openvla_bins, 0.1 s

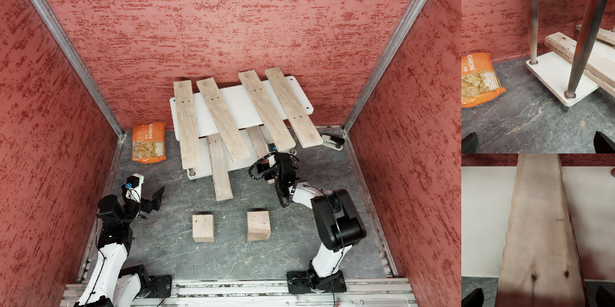R 162 38 1063, -23 -35 91, 96 -24 15, 92. L -293 119 908, 35 -60 72, 93 28 -22, 93. Camera 1005, -2 -56 -83

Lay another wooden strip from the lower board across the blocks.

128 128 128 128 129 128 144 128 128 128 128 128 128 254
